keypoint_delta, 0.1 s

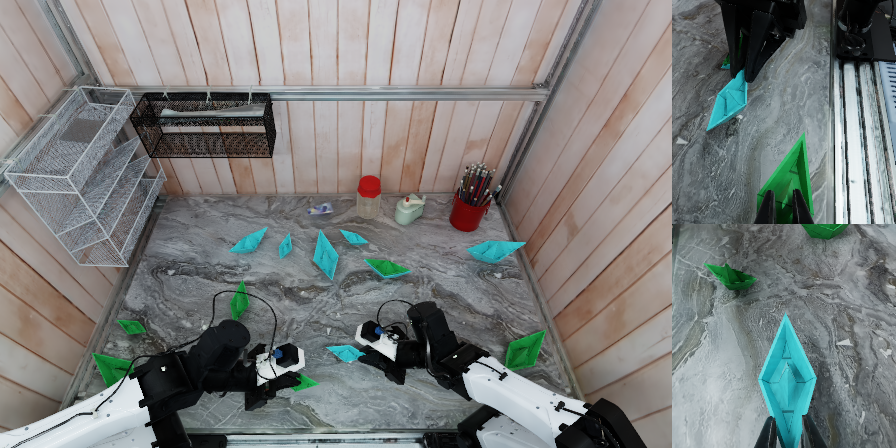R 58 818 316, -80 56 20, 25 1 97, 17. L -88 755 244, 79 60 12, 16 -1 -99, 7. Camera 901, 0 76 65, 100 1 0

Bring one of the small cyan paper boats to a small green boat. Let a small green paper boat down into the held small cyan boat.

R470508492497491449476489442 L504505494500483564489483551
